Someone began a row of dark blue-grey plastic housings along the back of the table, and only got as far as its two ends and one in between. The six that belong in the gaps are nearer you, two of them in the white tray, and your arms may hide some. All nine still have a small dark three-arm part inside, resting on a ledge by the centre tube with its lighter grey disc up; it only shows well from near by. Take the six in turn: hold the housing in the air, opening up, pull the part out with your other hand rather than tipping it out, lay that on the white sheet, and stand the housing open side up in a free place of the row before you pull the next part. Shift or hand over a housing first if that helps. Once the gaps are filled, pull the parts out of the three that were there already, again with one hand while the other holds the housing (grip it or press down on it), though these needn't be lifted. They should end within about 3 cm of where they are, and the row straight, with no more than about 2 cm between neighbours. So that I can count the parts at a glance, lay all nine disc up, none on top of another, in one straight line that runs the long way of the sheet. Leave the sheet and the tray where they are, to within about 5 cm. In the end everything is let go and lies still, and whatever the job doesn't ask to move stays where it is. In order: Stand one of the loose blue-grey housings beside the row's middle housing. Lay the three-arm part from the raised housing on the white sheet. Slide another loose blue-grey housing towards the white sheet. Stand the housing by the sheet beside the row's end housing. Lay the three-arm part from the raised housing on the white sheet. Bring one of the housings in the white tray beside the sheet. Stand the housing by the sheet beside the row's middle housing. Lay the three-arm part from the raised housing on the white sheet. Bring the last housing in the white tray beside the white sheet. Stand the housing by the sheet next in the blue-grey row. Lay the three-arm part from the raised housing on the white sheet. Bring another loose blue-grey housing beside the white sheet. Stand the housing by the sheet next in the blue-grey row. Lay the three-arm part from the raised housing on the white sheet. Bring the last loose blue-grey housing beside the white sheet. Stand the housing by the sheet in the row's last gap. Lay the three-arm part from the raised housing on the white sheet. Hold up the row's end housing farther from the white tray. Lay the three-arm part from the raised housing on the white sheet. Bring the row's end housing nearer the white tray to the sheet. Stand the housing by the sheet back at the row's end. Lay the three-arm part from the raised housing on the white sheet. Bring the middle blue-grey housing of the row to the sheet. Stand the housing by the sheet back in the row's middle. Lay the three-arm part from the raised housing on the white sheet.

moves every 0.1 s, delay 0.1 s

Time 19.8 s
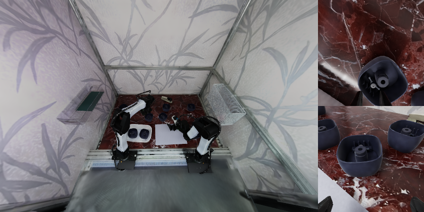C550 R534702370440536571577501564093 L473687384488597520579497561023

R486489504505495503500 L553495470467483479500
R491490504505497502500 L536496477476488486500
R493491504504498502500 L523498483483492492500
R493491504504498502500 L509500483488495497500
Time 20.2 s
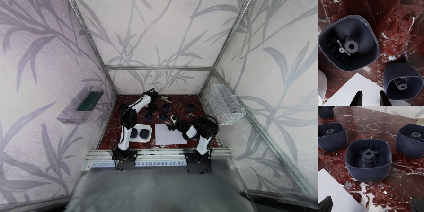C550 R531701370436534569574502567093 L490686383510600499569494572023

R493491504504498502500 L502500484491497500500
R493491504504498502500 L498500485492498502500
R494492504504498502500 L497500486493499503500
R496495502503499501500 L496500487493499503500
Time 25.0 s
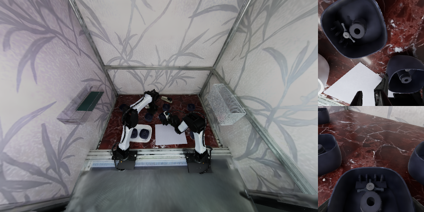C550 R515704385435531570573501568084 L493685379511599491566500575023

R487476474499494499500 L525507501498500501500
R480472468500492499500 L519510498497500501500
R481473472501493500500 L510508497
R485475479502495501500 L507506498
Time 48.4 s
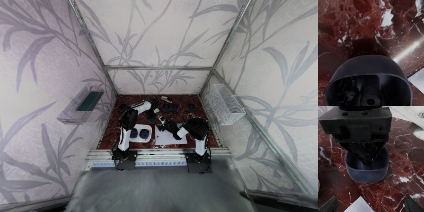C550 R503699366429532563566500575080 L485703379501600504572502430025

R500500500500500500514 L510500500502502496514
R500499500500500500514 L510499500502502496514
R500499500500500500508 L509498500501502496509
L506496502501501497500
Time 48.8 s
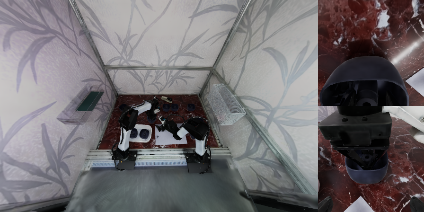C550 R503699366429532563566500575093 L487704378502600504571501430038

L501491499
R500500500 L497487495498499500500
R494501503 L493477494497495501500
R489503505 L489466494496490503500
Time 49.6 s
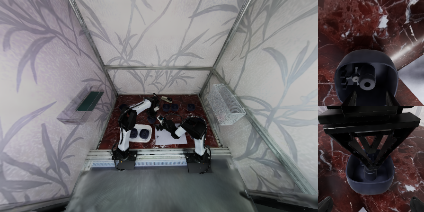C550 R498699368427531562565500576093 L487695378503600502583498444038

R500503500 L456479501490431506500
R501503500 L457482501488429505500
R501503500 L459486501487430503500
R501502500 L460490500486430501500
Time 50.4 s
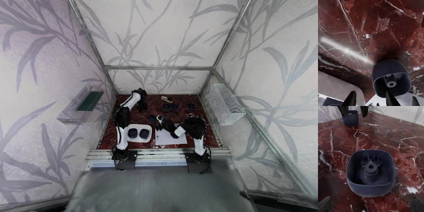C550 R498699368428531561565500576093 L465686385510599494580496560038

L487500496493484501500
L491500495494491502500
L493500495495494502500
L492500495495495503500
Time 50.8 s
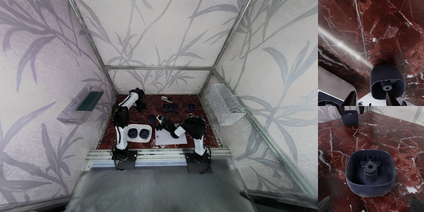C550 R498699369428531562565500576093 L463685386513599494569496572038

L492500495495496503500
L492500495495497503500
L493501496496497502500
L494503496496498502500
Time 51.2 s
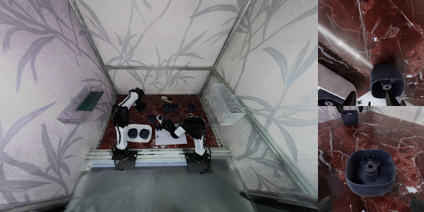C550 R498699369428532562565500576093 L462685385512599492568497574038

L497503497497499501500
L498502498
L499500500
hold
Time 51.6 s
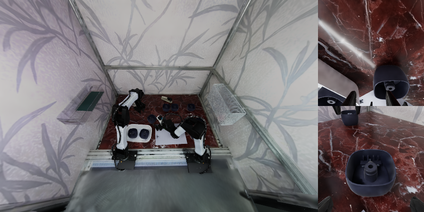C550 R498699369428532562565500576093 L461686384512599489566501575038

hold
R499501501 L509499500501499501484
R498502502 L518499499500497501484
R493504505 L535499499500497501492
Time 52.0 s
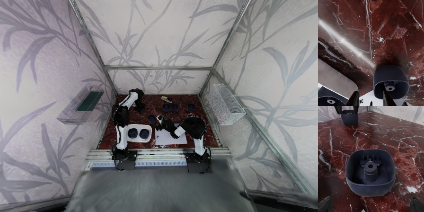C550 R498700368428532562565500576093 L461685384512599489565501576027

R489504508 L549500498
R483504512 L550502496
R481505515 L543503495500500500500
R480504517 L527502495
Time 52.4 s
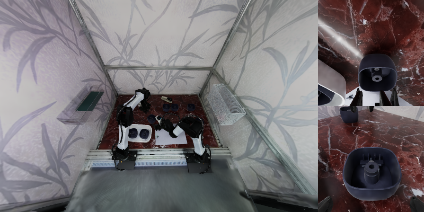C550 R494703371428533561565500576093 L476685384511599490566500575022

R481503518 L515501495
R482500516 L508500497500499500500
R483499515 L507501498
R487498512 L505500498
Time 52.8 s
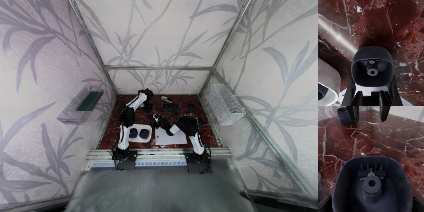C550 R488704376428532561565500576093 L480685383511599490565501576022

R490498509 L505500498
R495498505 L505501498
R497499503 L505501498
R499499502 L505500498
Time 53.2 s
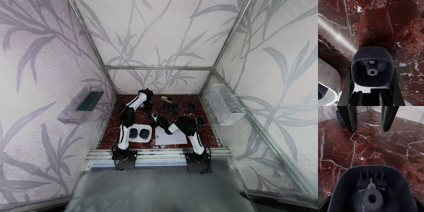C550 R486704378428532561565500576093 L480685383511599490565501576022

R498498502 L504500499
R498497503 L502501500
R498497503 L501501501
R499497502 L500501501
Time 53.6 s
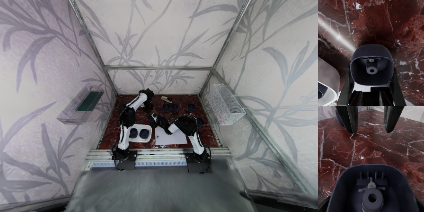C550 R485704378428532561565500576093 L481685382511599490566501576022

R499498502 L500500500
hold
hold
hold
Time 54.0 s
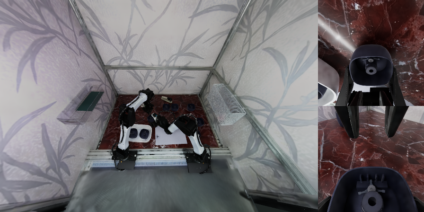C550 R485704379428532561565500576093 L481685382511599490566500576022

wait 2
R501500500500500501494
R501500500500500501494
R501500500500500501487
R500499500501500501487
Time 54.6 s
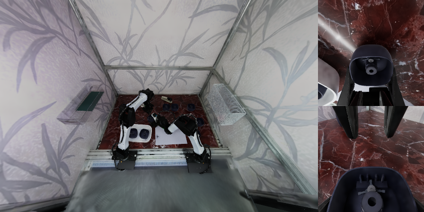C550 R485704379428532562565500576086 L481685382511599490566501576022

R500499500501500501487
R500499500501500500494
R500499500501500500494
R501496499500500500494
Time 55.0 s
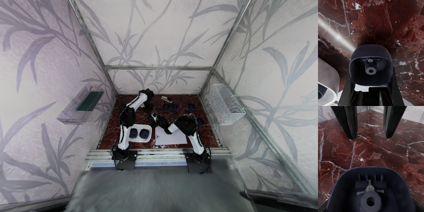C550 R485704379428532562565500576084 L481686382511599490566501576022

R501493499500500500504
R501487499
R502482498499500499500
R502475498
R502469498
R501465499501500501500
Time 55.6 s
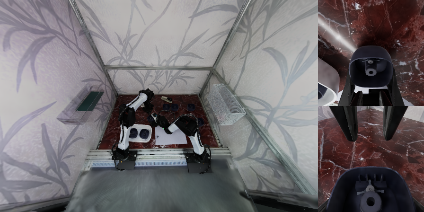C550 R485702378428534561565501576084 L481686382511599490566501576022

R500466500502500502500
R500474500
R500480500
R500482500
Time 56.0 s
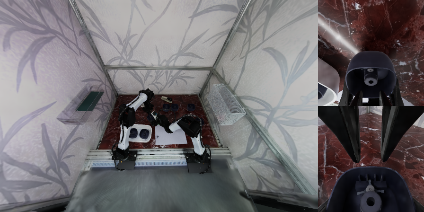C550 R485698378428534561565501576084 L481686382511599490566501576022

R499481500502500502500
R499482501503500502500
R499488500
R500496500
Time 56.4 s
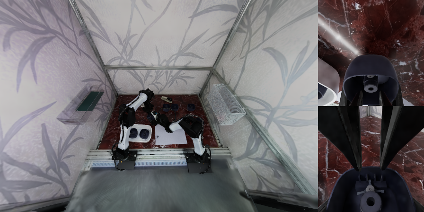C550 R485694379428532562565501576084 L481686382511599490566501576022

hold
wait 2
L501501501501500499500
L502502502
L504506501
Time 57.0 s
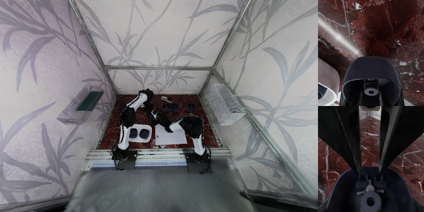C550 R485693379428531562565500576084 L481686382510599490566501576022

L505508502
L505511500
L506511500
L505510501
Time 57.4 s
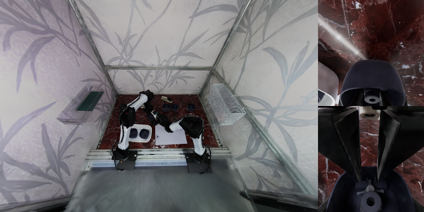C550 R485693379428531562565500576084 L481690381510599489565502576022

L504509502503501499500
L503506502503501499500
L503503502
L502500502
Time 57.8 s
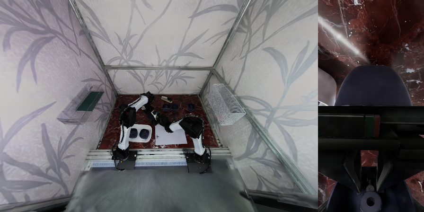C550 R485693378428531562565500576084 L482694380511599488566502575022

L501498502502500499500
L500497502
L500497502
L500497502
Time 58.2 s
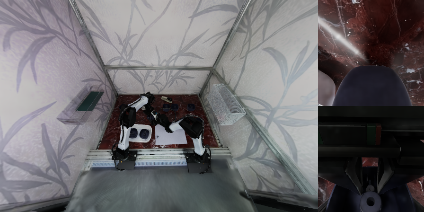C550 R485693378428532562565500576084 L482695380511599488566501575022

L500497502
L500497502
L501497502
L501497502
L501497502
L500498501
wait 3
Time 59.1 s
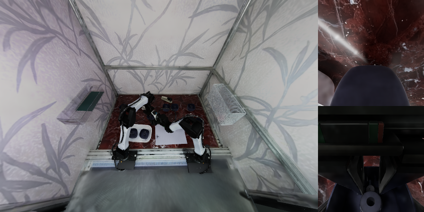C550 R485693378428531562565500576084 L483694381512599490566500575022

hold
L499501499500500501485
L499501499500500501485
L499500500500500501492
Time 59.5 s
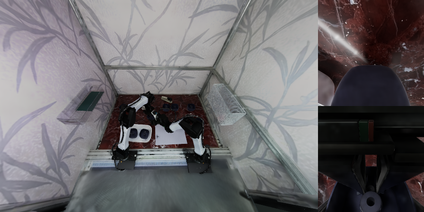C550 R485693378428531562565500576084 L483694381512599490566500575016

L499500500500500501492
L499500500500500501493
hold
hold
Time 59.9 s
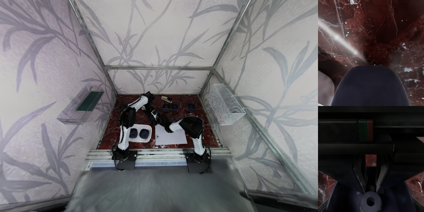C550 R485693378428531562565500576084 L483694381512599490566500575015

hold
hold
L499500500500500501514
L499500500500500501508
hold
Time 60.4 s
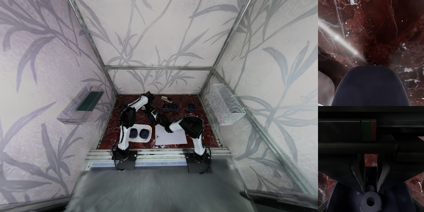C550 R485693378428531562565500576084 L482694381511599490566500575025

hold
L499500502
L498500503
L498500503
L499500502
hold
L500500502
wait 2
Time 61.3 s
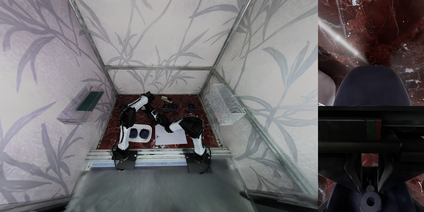C550 R485693378428531562565500576084 L482694381510599490566501575023

hold
hold
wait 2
L500501500499500499484
L500501500499500499484
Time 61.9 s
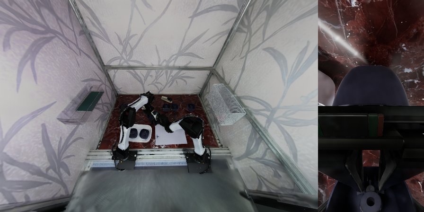C550 R485693378428531562565500576084 L482693381510599490566500575019

L500501500499500499493
L501502499
L501502499
L501502499
L501502499
L500502499
L500502499
L500502499
L500502499
L500502499
L500502500
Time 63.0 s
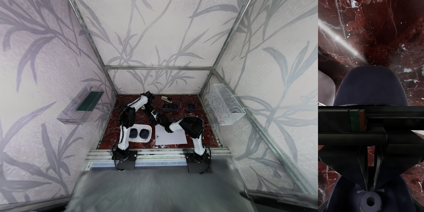C550 R485693378428531562565500576084 L482693381511599490566500575010

L500502500
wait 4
L499497498499500501500
L498495496
R499500500 L498487495498500501500
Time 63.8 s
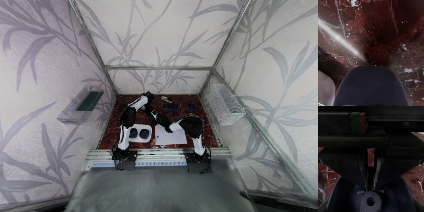C550 R485693378428531562565500576084 L482694381511599489566501575010

R499501500 L498479495
R499501501501500501500 L499473497
L499473498
R503498499502500502500 L499478500500500500500
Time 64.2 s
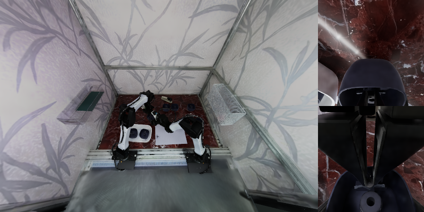C550 R485694378428532562565500576084 L482689381511599489566501575010

R506494498502501503500 L498485500
R516493493503502503500 L495494501499501500500
R524491489503502503500 L493497503
R537487491503506504500 L493498504501504500500
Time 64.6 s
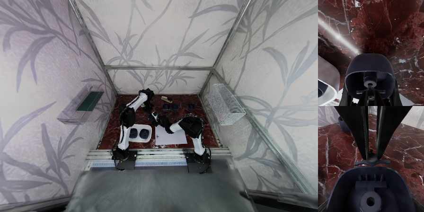C550 R488697376428534561565500576084 L481684382511599490566501575010

R546477499505511506500 L495497504502508500500
R559471512507517507500 L503499496503522499500
R567473519507521506500 L510501488503534499500
R573477522506523505500 L518507474503549500500
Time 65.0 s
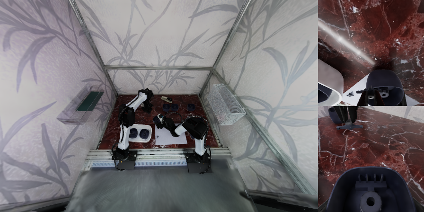C550 R504699373435535567572500569084 L480685382511599489574499568010

R575480522506523504500 L525512462503561501500
R575481521505523503500 L529510456504568500500
R575483520505522503500 L529503458506570498500
R574483519505522503500 L528499462508569496500
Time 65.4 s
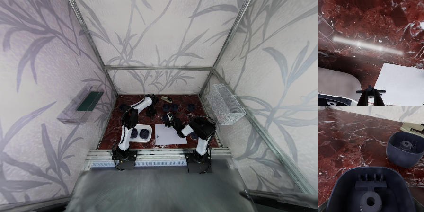C550 R528698379453535581587500550084 L488693369501598480599502516010

R574486518505522502500 L527499463508569496500
R572488519505521501500 L528502463507569496500
R570488521504520501500 L529504463506569497500
R563489531504518501500 L530504463506568496500
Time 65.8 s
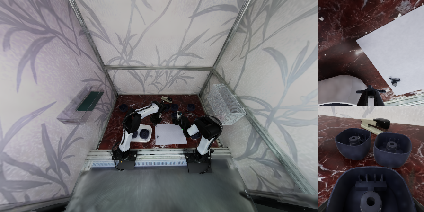C550 R553699385474536590596500528084 L497697353491598483586499449010

R557492539503516500500 L530504463506568496500
R544493549503512500500 L529504466506562495500
R537499552502510500500 L529505469506557495500
R525502539500506500500 L523508479506542495500
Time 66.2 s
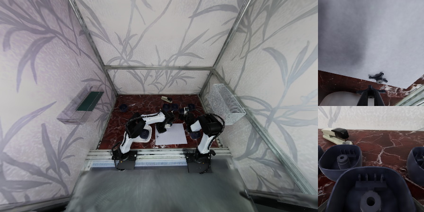C550 R572696399493532595600500508084 L506702338484598490536497407010

R517502528500503499500 L518511486505530495500
R507500514 L510511495505516496500
R502500508 L505511501504507497500
R500500503 L502509503504503498500
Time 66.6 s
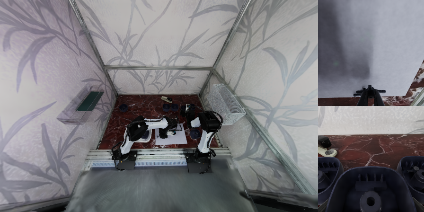C550 R578697407498531595600501502084 L510707332485599496506497400010

R500499503 L501507503503502499500
R501499503 L501505502503501500500
R501499503 L500505501
R501498503 L499504501
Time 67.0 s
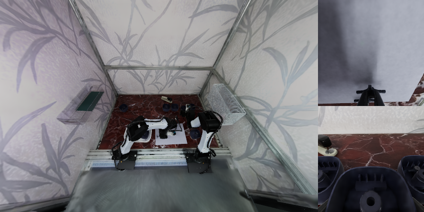C550 R578697407497532595600501503084 L511709332486599497506498400010

R501499502 L498504501
L499503501
L499502501
L499502501
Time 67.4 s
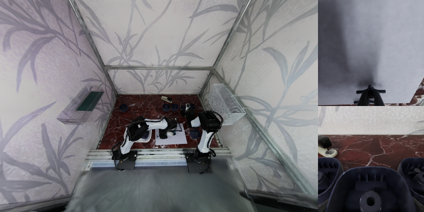C550 R578697408497531595600500503084 L511709332486599497506498400010

L499502501
hold
hold
hold
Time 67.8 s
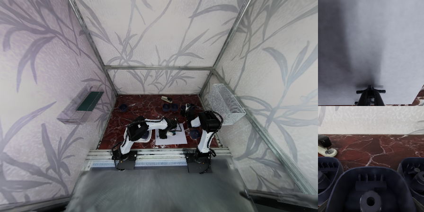C550 R578697408497531595600500504084 L510710332485599498506499400010

hold
hold
hold
hold
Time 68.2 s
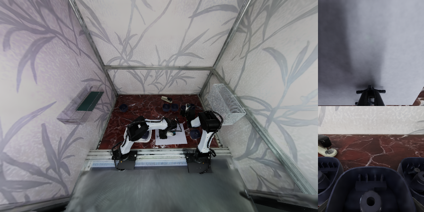C550 R578697408497531595600500504084 L510710332485599499505500400010

hold
L500499500500500500529
L500499500500500500529
R500499500 L500499500500500500518
hold
